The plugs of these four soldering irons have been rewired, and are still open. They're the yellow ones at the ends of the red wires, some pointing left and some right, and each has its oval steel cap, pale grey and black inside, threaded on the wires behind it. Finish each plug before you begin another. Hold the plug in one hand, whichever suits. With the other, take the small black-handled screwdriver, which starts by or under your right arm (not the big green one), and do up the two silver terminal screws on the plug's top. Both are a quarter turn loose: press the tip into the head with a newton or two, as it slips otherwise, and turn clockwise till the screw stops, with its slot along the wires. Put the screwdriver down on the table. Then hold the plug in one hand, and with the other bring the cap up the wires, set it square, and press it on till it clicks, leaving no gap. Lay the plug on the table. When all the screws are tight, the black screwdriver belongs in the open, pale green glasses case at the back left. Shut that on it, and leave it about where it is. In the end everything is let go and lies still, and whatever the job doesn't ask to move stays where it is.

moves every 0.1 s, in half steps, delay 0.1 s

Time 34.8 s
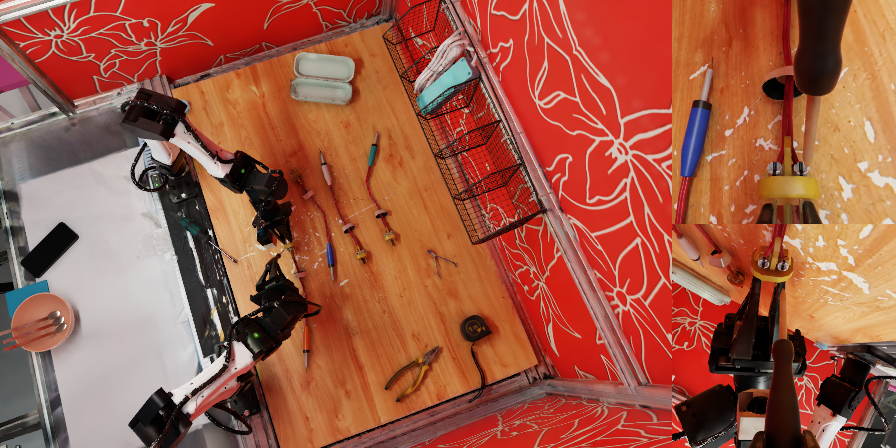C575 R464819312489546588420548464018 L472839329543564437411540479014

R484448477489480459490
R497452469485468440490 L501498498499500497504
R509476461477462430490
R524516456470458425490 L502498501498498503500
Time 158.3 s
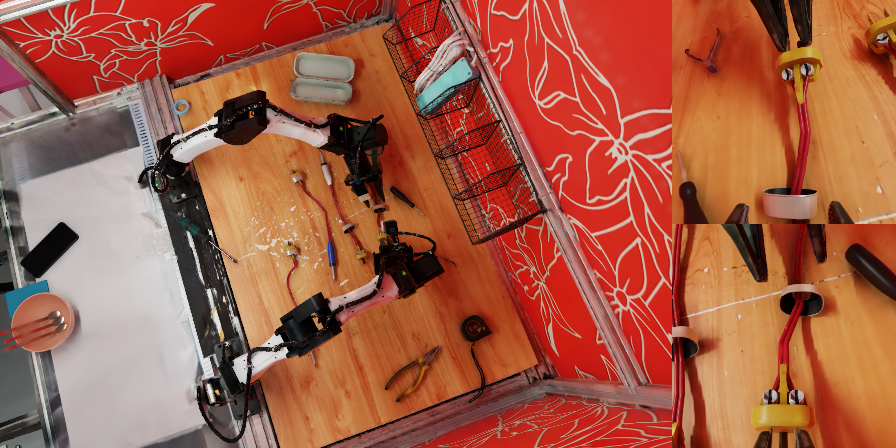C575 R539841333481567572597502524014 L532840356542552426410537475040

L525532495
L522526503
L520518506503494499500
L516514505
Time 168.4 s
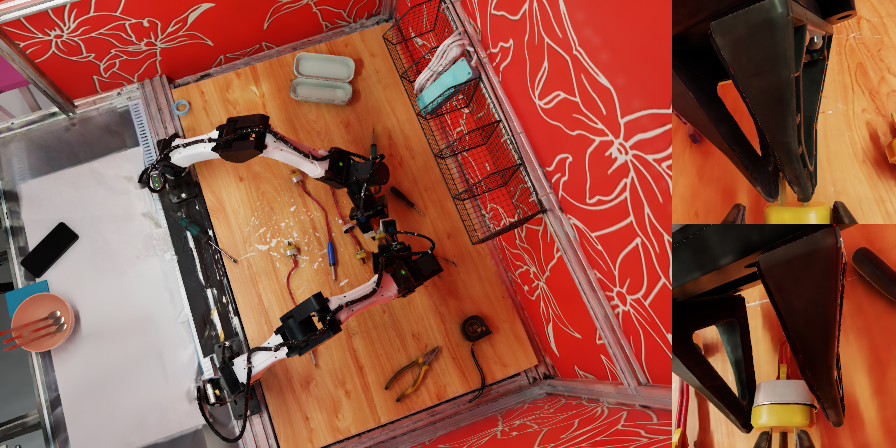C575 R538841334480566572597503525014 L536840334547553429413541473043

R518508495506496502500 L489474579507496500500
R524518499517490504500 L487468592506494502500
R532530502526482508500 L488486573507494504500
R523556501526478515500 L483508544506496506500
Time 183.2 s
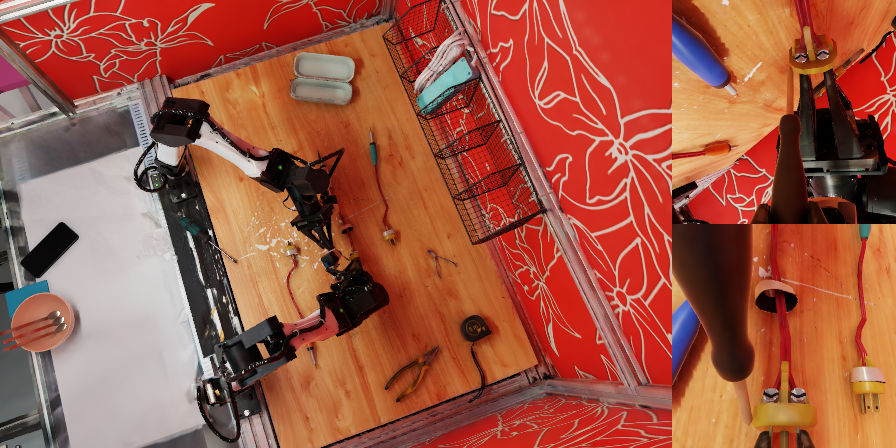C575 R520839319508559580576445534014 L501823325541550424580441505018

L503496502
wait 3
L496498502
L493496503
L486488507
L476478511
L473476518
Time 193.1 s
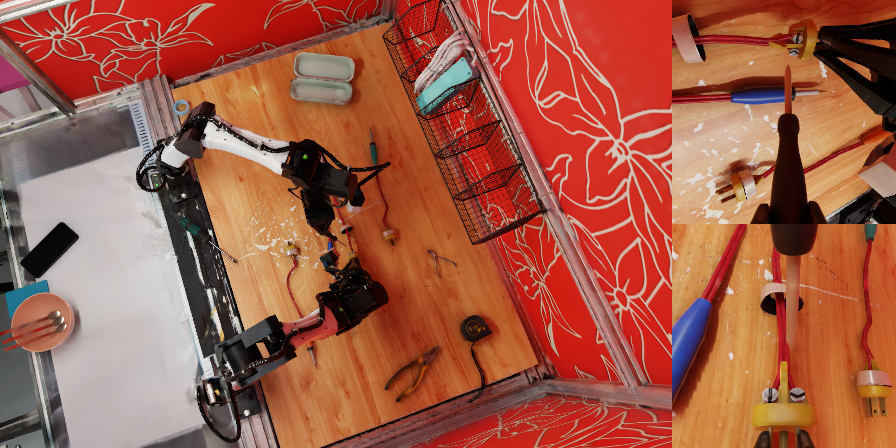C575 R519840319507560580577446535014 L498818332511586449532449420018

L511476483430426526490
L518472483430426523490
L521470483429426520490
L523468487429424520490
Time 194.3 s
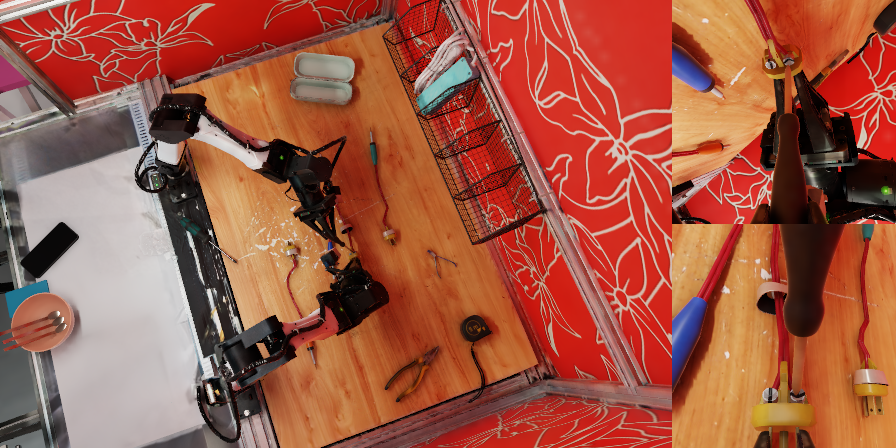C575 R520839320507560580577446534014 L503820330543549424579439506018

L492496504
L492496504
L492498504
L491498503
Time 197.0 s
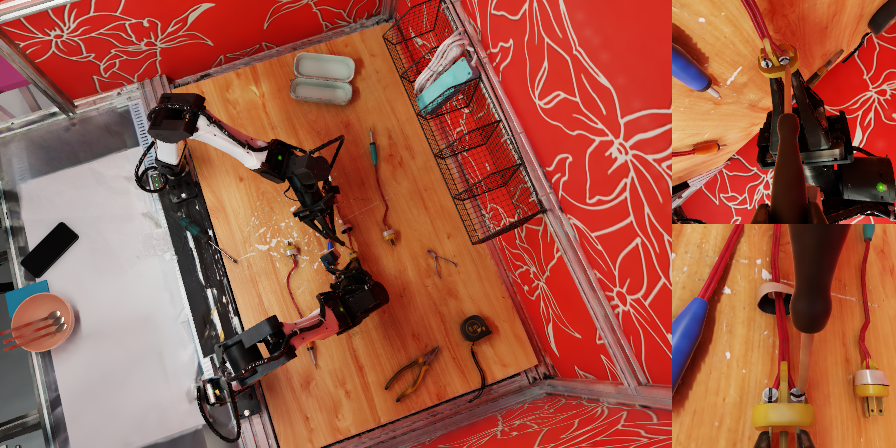C575 R520839320507560580577446534014 L503820330545548424578438507018

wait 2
L501506498
L504510498
L505510496
L504504498
hold
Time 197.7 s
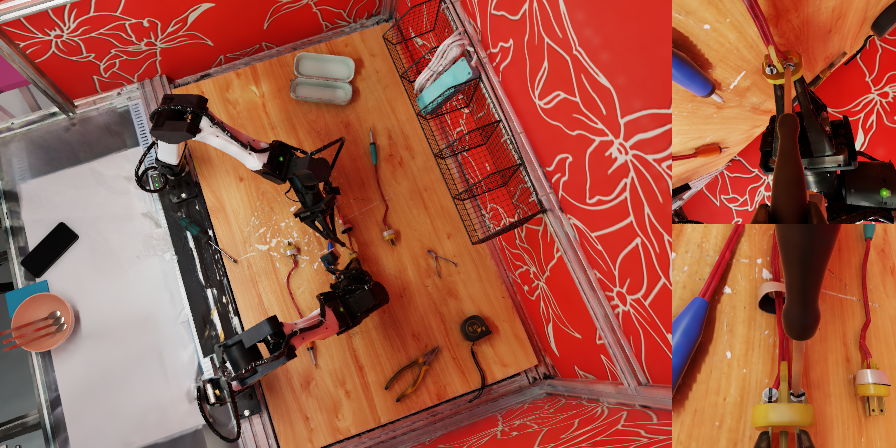C575 R520840319507560580577446534014 L504821330544548424578438507018

hold
hold
L505502496
L508508496
L508508496507508497490
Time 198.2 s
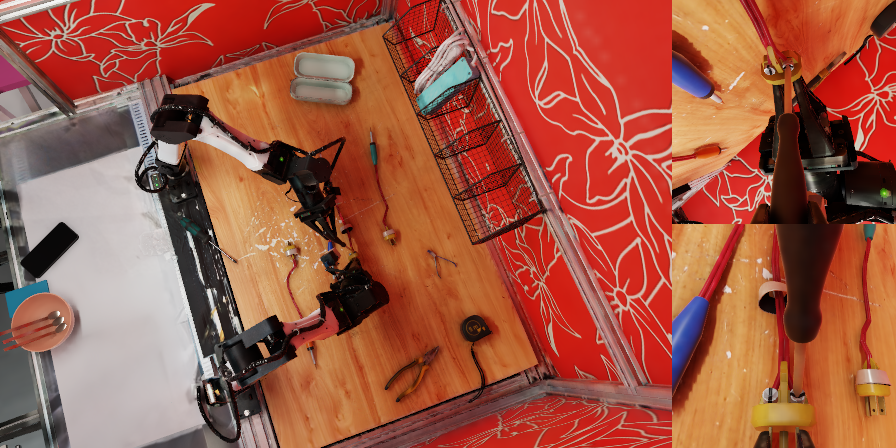C575 R520840319507560580577446534014 L504821330544547424578438507018

L506506499513514494490
L503504499527528492490
R497498505 L499504502538538486490
R494496506 L494506501544548481490
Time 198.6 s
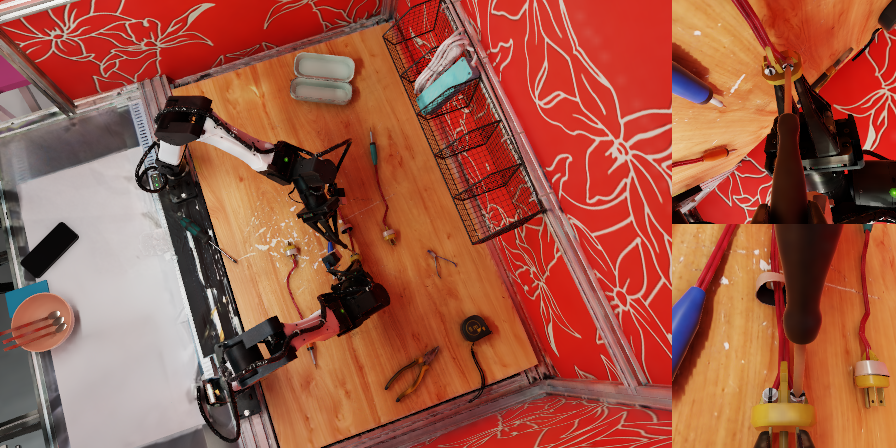C575 R521840318508561579577446533014 L505822329538553424577436494018

R493496507 L491506503548554479490
R491496506 L488506504549556477490
R491496506 L488506504549558477490
R491496506 L488508507550558475490
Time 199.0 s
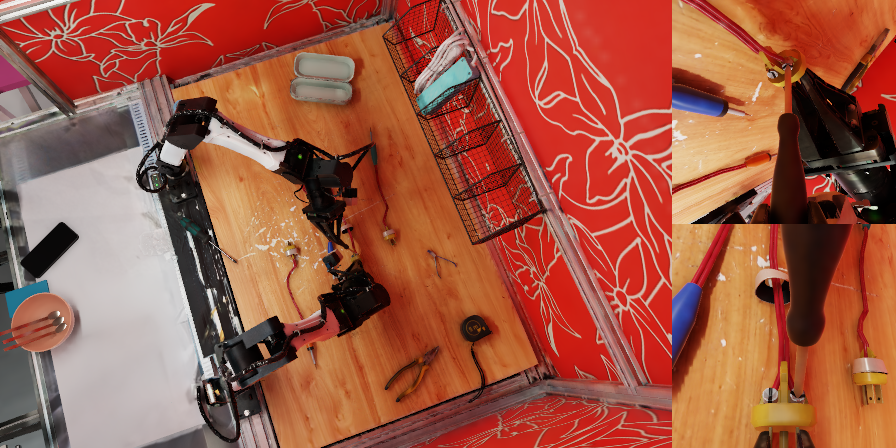C575 R521840318509561579577446533014 L506821329526563427568434467018

R491498506 L489508509551558474490
R491498503 L488508507552560472490
R491498503 L488508507552560472490
R493498503 L491508506552560472490
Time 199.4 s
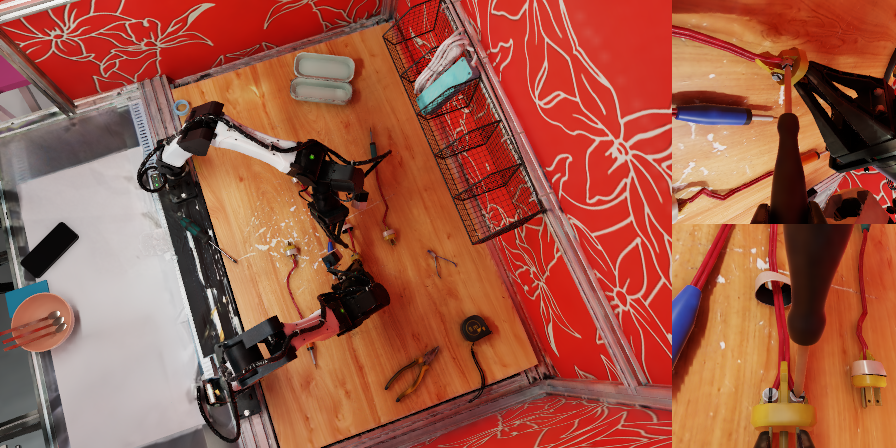C575 R521840319509561579577445533014 L506821329514578438547440435018

R493498503 L491508506551562474490
R494498501 L493506507551562474490
R494498501 L493506507551562474490
R494498501 L493506507551562474490
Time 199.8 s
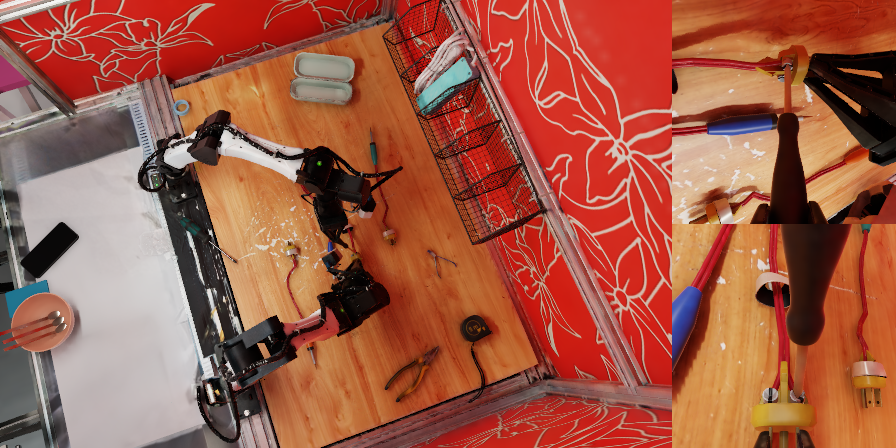C575 R521840319509561579577445534014 L506821328509587452524452416018

R494498501 L496504507550562475490
L497504508550562475490
L498504506550562475490
L498504506543554478490
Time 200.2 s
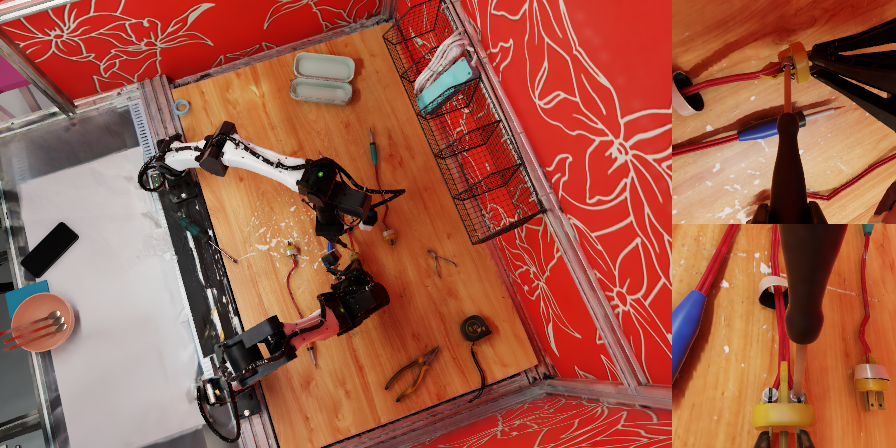C575 R520840319507560579577446534014 L505821328508595471495471404018

L501504506537546481490
L496496507528536487490
R504500498 L492488509522530488490
R505500496 L486482510515522491490
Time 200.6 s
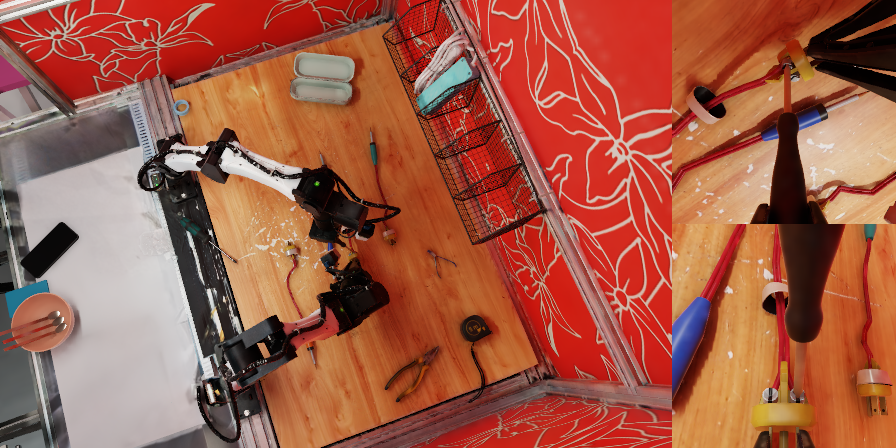C575 R519840319506560580577446535014 L504820329510598485474488404018

R508502496 L481474511510514492490
R508500496 L482474510508510496490
R509498497 L485472509505508496490
R513500494498504496500 L486474507505506496490
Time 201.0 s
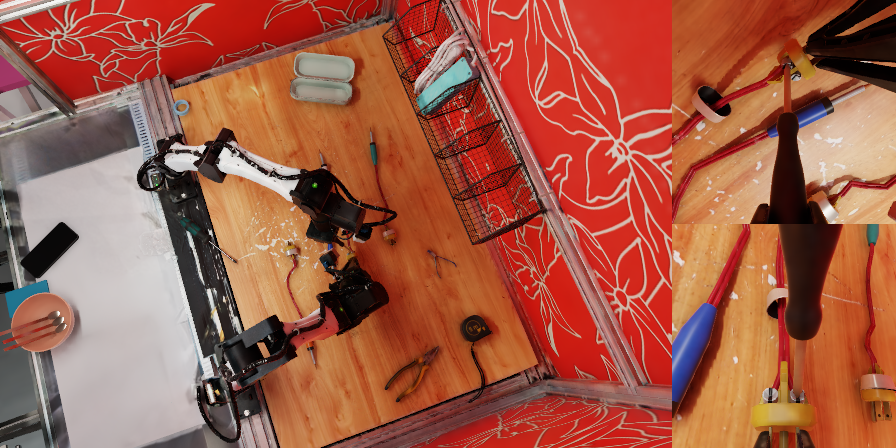C575 R518840320505560580577447535014 L503821329511599487469491405018

R512500496498504496500 L487474506505506496490
R512500496498504496500 L486474507505506496490
R512500496498504496500 L487474506505506496490
R511500495498504496500 L487474506504504498490
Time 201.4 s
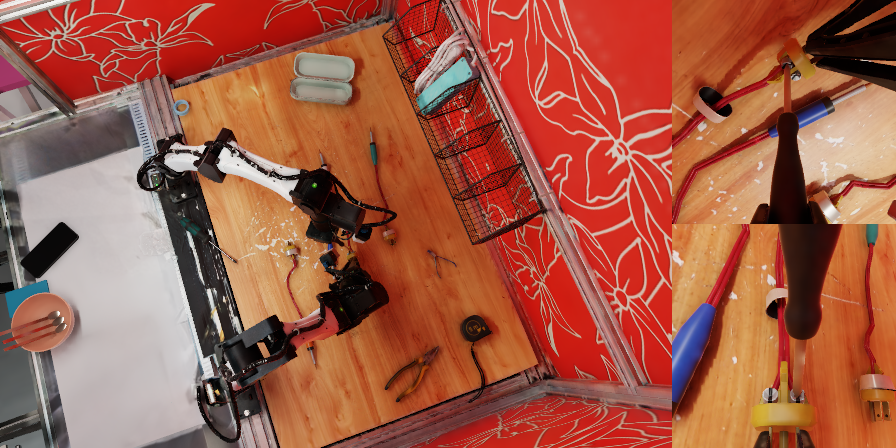C575 R519840320505559580577446535014 L502820329511599488468492406018

R509502494 L488480507
R509504494 L493486507
R506504494 L497492508
R505504496 L499498504
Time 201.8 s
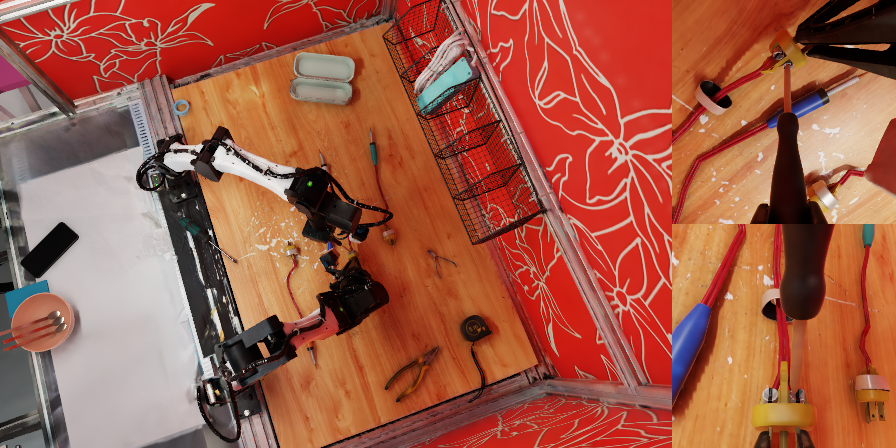C575 R519839320506559581576446535014 L501817329512599489466493406018

R503504495 L502500504
R502502497 L503500502
L504498501
hold
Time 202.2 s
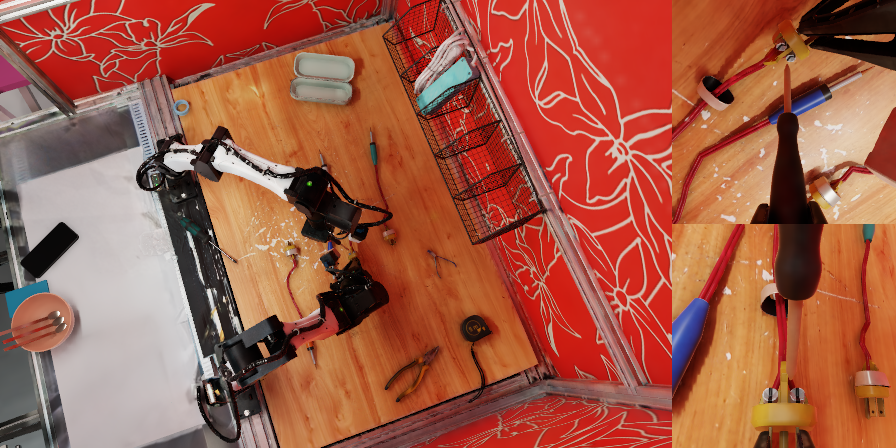C575 R520840320507560580576445534014 L500817330511599489466494406018

hold
hold
hold
hold
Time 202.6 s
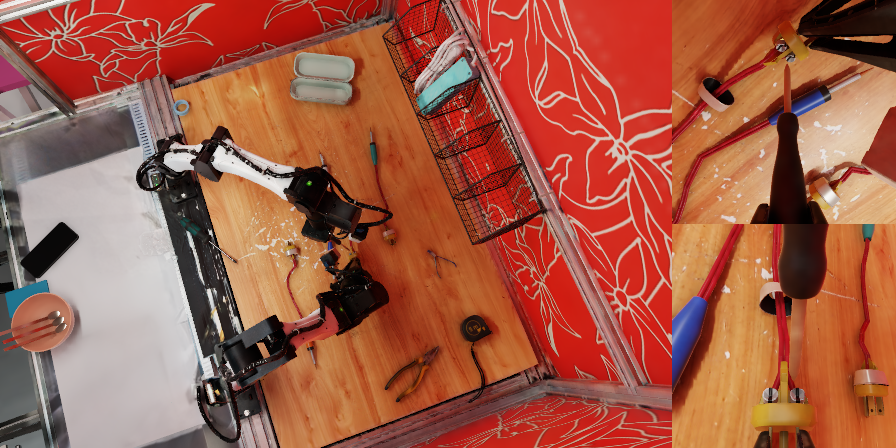C575 R520840320507560580576445534014 L501817329512599489466494406018

L496486502
L489470505
L476442532499498494490
L461424558499496490490
L455434605498492484490
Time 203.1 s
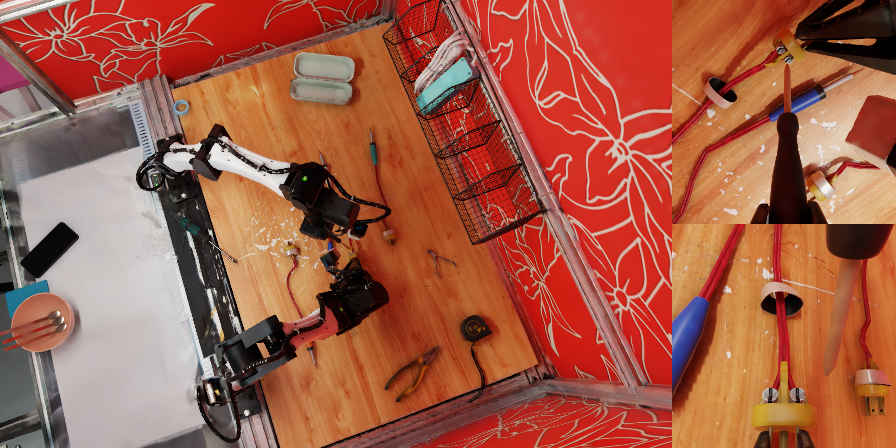C575 R520840319507560580576446535014 L497810332513598488466494406018

L469444638498490474490
R500500500498502506500 L486476656497490469490
R500500500498502511500 L505498652498492467490
R502498501496504521500 L515514644498496467490
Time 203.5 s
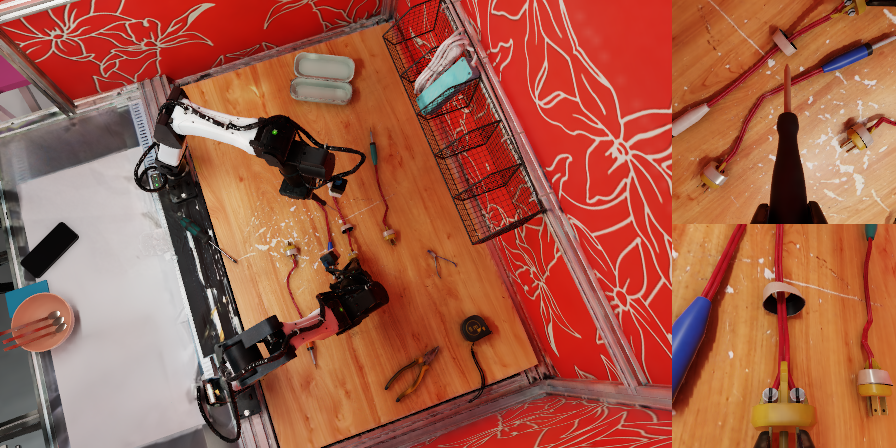C575 R519840319506561579577447535014 L489802354523597489473495404018

R503498502495508530500 L518518639497500465490
R502502501492510538500 L516520640495500463490
R496512499489510546500 L514518639495502463490
R491524496489510550500 L518516636495504461490
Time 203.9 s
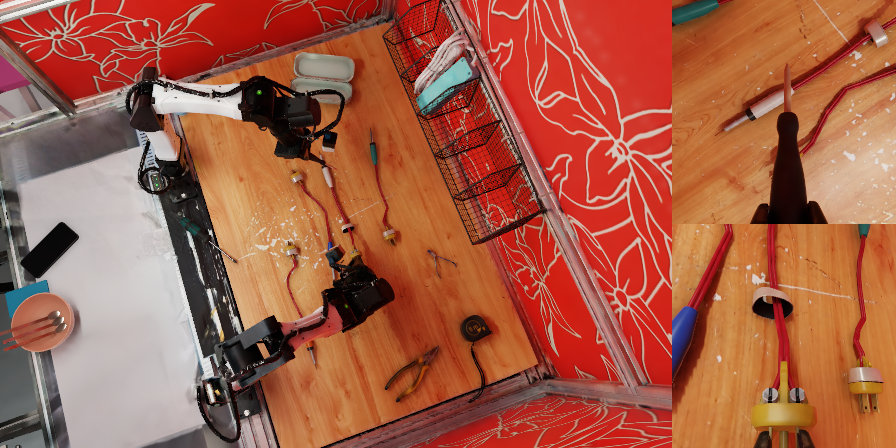C575 R521836320504563578582453534014 L487805381536593491481498402018

R486530496488510554500 L520520633495506461490
R482530495490510556500 L520524633496506462490
R482526495490510556500 L520524633496508462490
R481524497490510556500 L521526631498508460490
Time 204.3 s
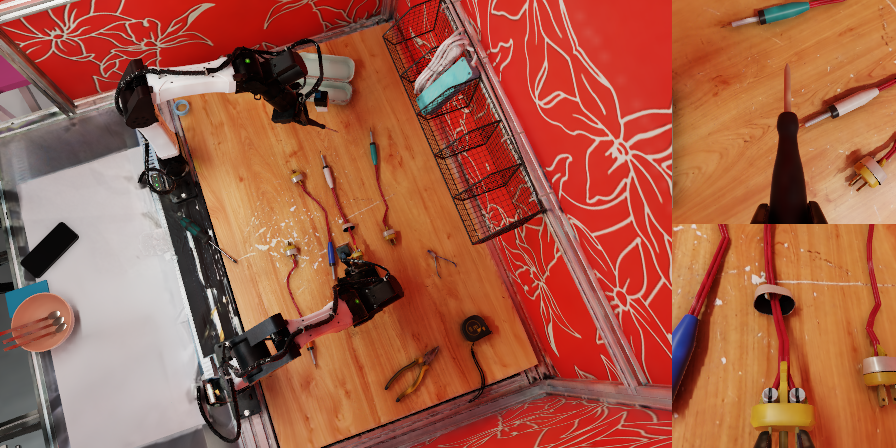C575 R522837320495567574591473531014 L486809410551586493489499401018

R481522497490510556500 L523532632498508460490
R479522498493508551500 L524554631495508463490
R478522497494508546500 L524568631494508465490
R478522497496506536500 L523586604495508468490
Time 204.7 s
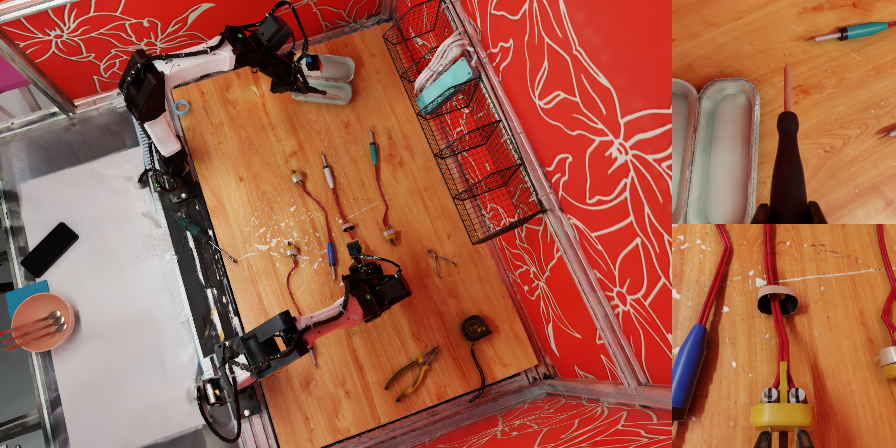C575 R522838319486568572595490528014 L486814435564577495493499400018

R482520498498504528500 L521596576498510470490
R486518500500502522500 L523582534499512476490
R489518502501502517500 L523564508500512481490
R492518504502502516500 L521532497501512484490
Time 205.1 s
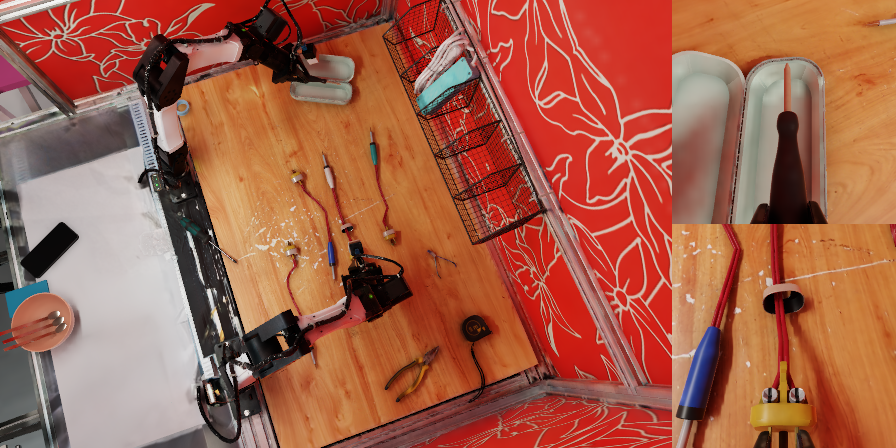C575 R520838319483569571596495527014 L486827446569572495494498400018

R492518504502502516500 L518518495500510488490
R493514503501500513500 L513516494498508492490
R496508502500500507500 L511520491494508494490
L508522491494506494490
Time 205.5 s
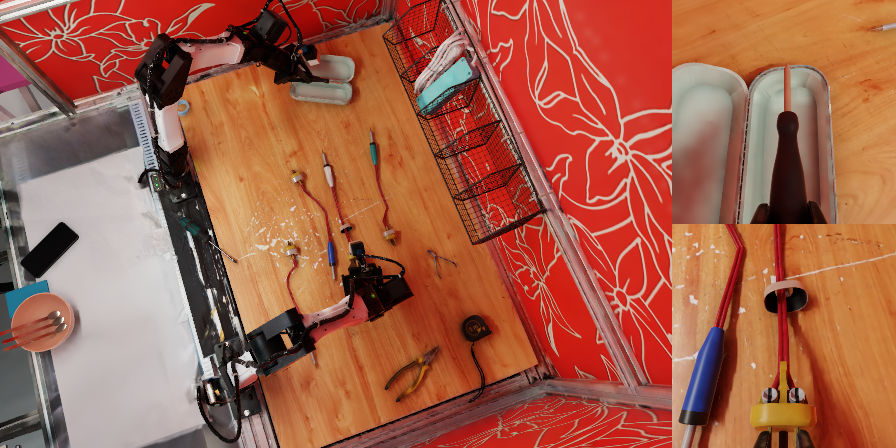C575 R519841319480567571596501527014 L487827446572569495493501400018

L507522490493506496490
L504520491495506497490
L501512491
L501506496
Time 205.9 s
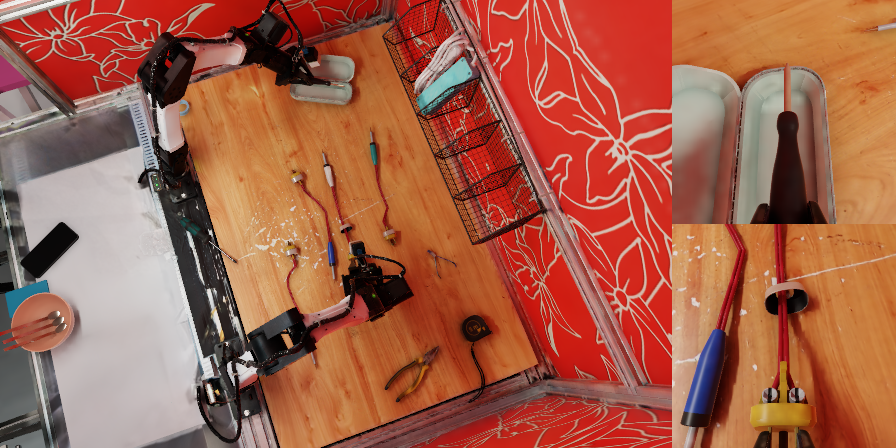C575 R519840319479567571596502526014 L488830445573568492490499401018

hold
hold
hold
hold
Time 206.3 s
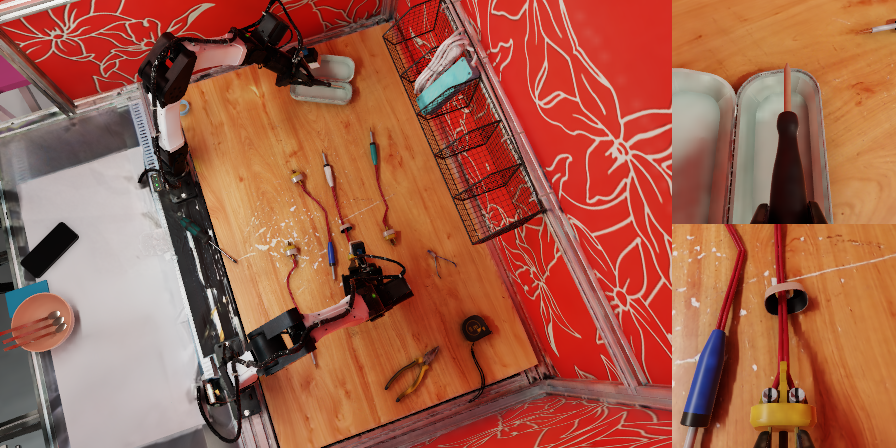C575 R519840319479567571596501526014 L488830445574567491489499401018

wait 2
L499514502
L498526503
L499538504
L501538506
L503534509
L504530512504498498490
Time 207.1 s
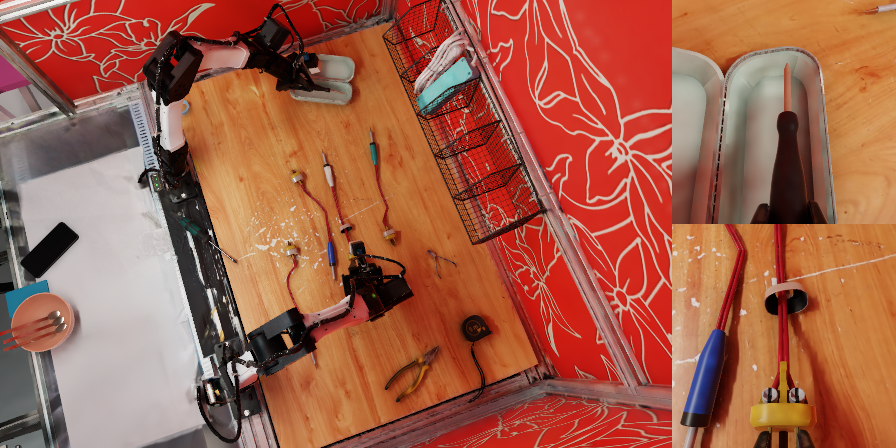C575 R519840319479567571596501526014 L488836444572568490489497401018

L504526512
L503526509
L502516511
L501510510
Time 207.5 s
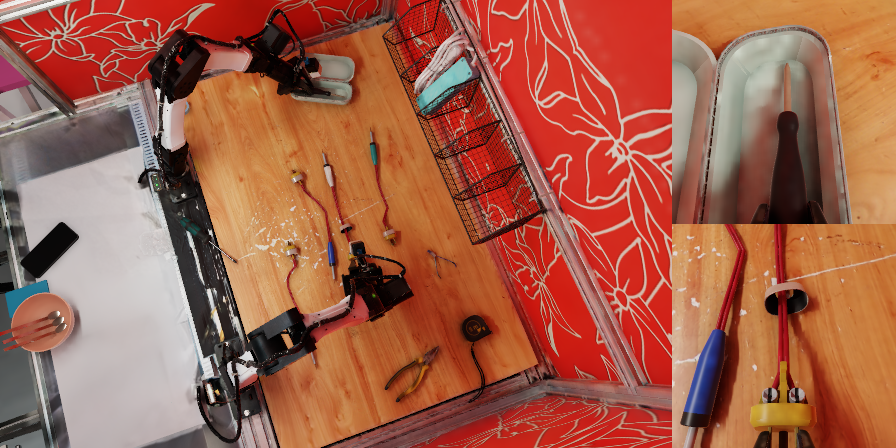C575 R519840319479567571596501526014 L488842444572568490489497401018

L501502510502496497514
L502500508
L500500507501496498506
L498500506
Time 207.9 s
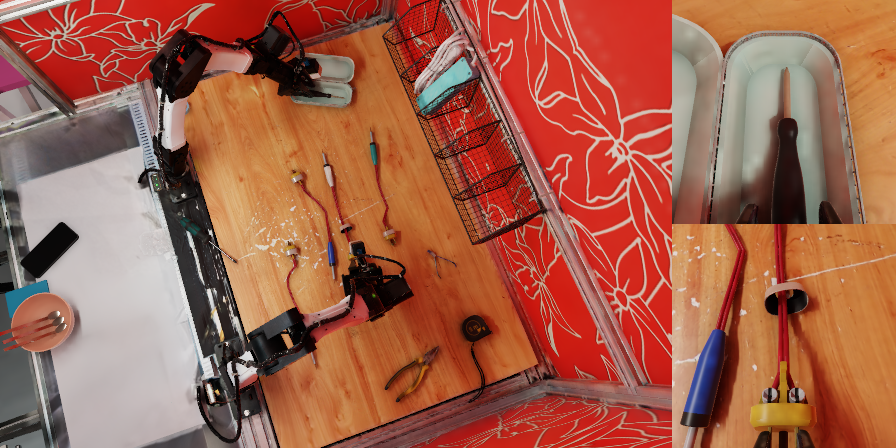C575 R519840319479567571596501526014 L489842445573567491489499401030

L497502505
L497500505
L497500505
L498500503
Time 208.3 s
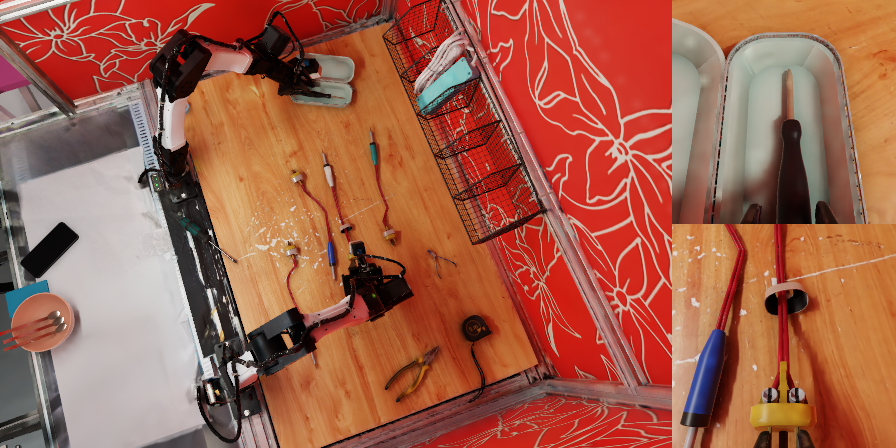C575 R519840319479567571596501526014 L489842445574567491489499401027

hold
hold
hold
L499488502
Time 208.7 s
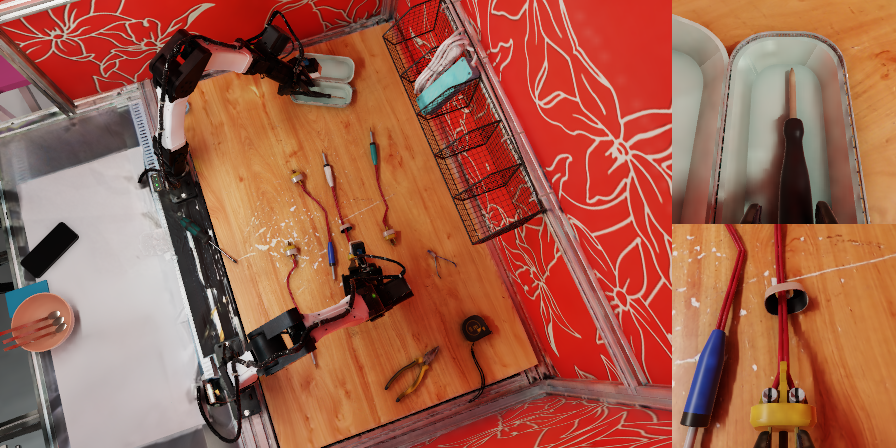C575 R519840319479567571596501526014 L488842445574567492490499401027

L499478502
L502448504503500502500
L504416508508500503500
L523392530519498503500
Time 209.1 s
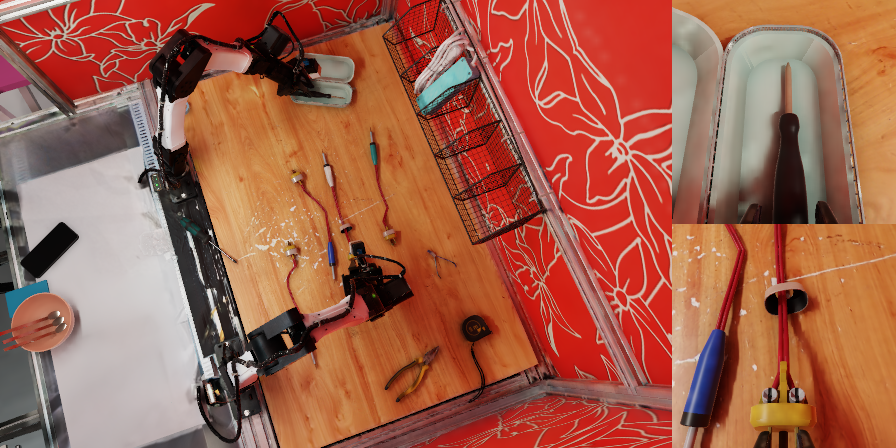C575 R519840319479567571596501526014 L488842445572569490490496401027

L537382546528498504500
L549412564532498509500
L552444566531500515500
L555484570528500519500
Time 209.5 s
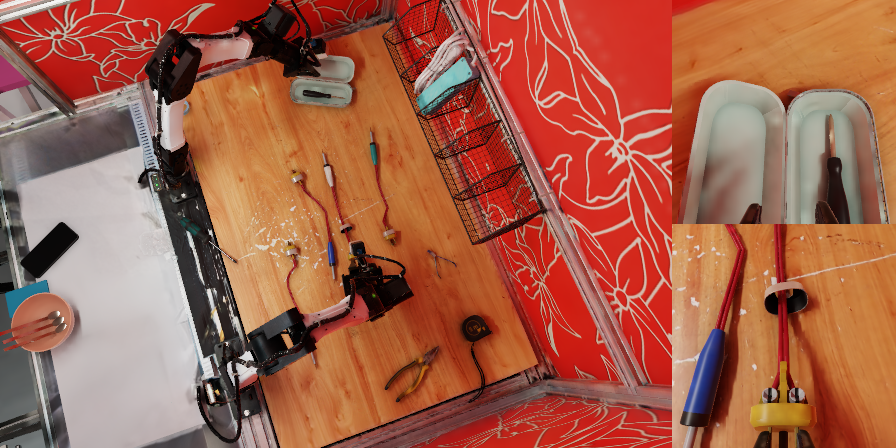C575 R519840319480567571596501526014 L495825454573568501493509401027

L551520572526498522500
L537546563523498523500
L531554554523500520500
L520550539520502513500
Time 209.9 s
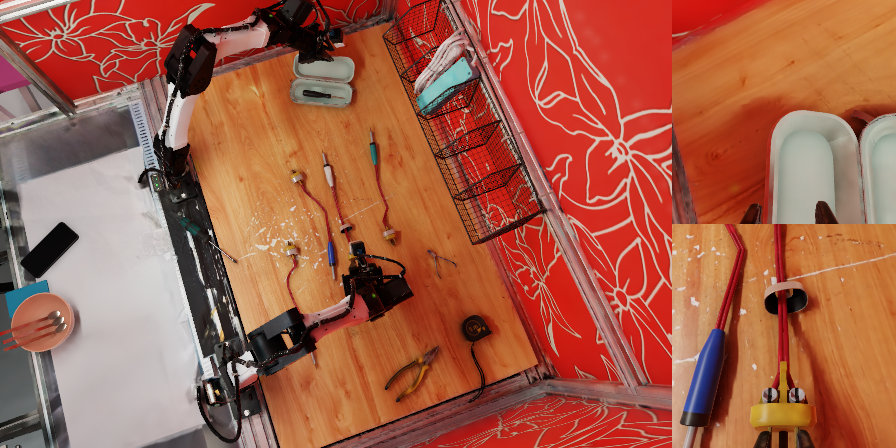C575 R519841319480567571596501526014 L504830467567574511494521402027

L513544530514502507500
L511526519512502503500
L512512518512502500500
L511502512510504499500
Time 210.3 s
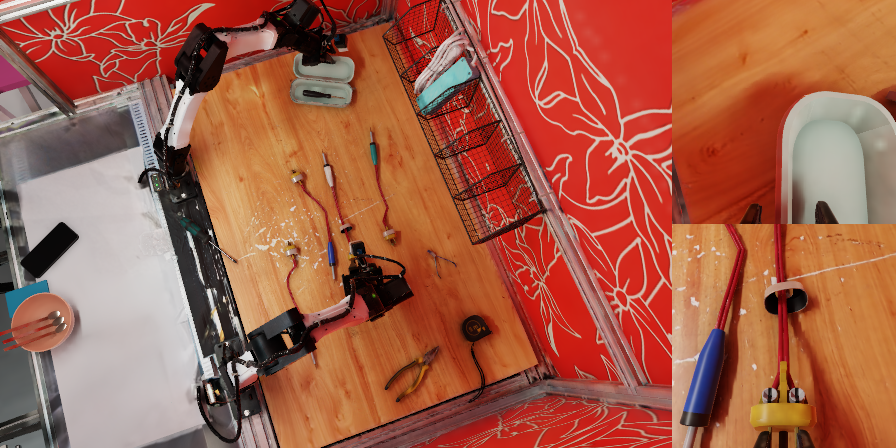C575 R519841319480567571596501526014 L504837469564576513493522403027

L509498511510504499500
L509496508508504498500
L510496507507504500500
L508496506507502500500
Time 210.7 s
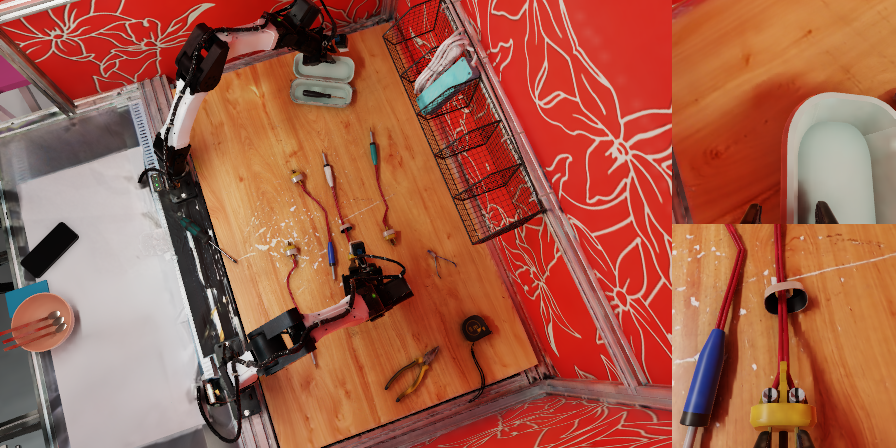C575 R519841319480567571596501526014 L505837469564575514493524403027

L508498506507504500500
L507496507506502499500
L506494506
L505494503
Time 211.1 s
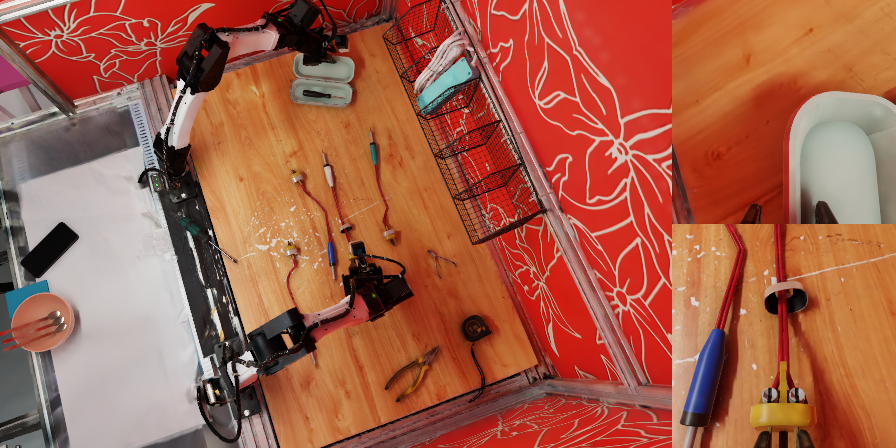C575 R519841319480567571596501526014 L505838470564575514492525404027

L503494502
L502496501
L502496501
L503496499
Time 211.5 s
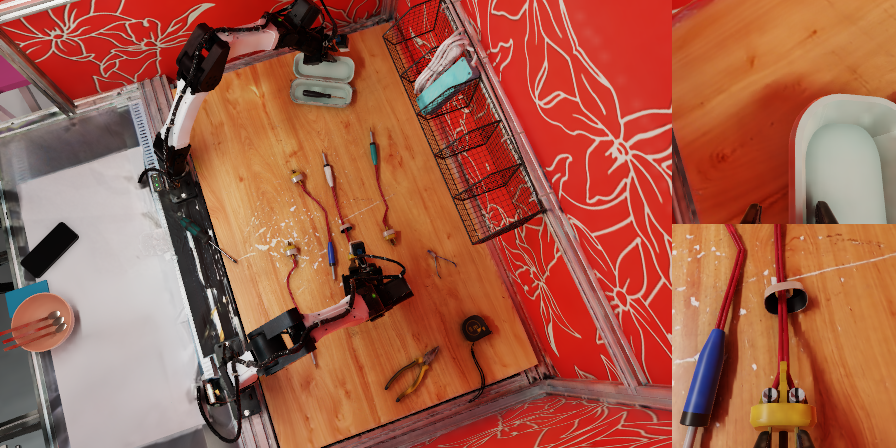C575 R519841319480567571596501526014 L505837471564575515492526404027

hold
hold
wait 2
L498502492499500502495
L497504486499500502495
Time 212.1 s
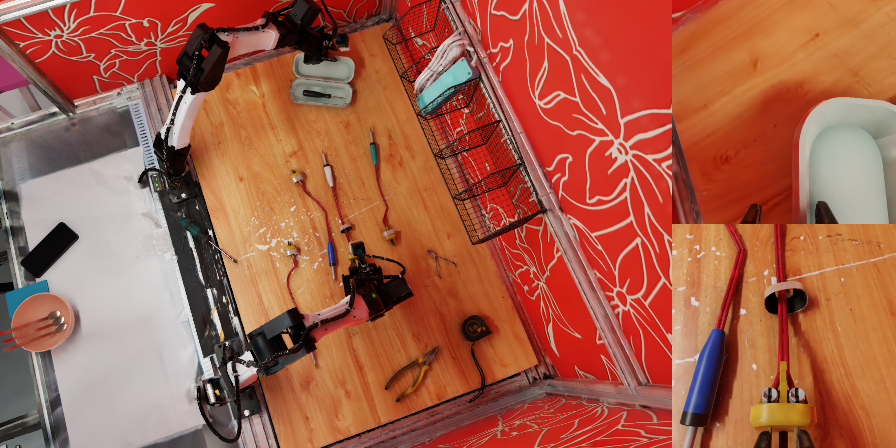C575 R520841319480567571596501526014 L505837471565575515492527404025

L497504486499500502494
L496504488499500502494
L494504491499500502494
L493504493499498502494
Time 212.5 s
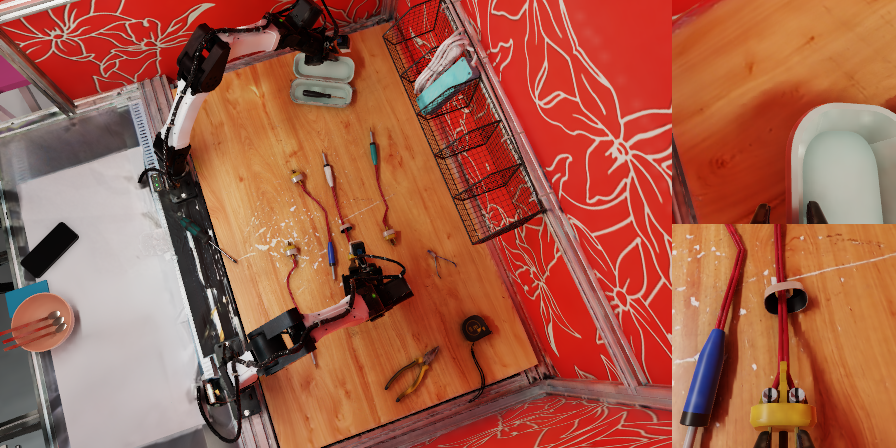C575 R519841319480567571596501526014 L506837470565575515491527404017

L493504493499498502494
L493504493499500502494
L494500494498500499495
L497492498501500498495
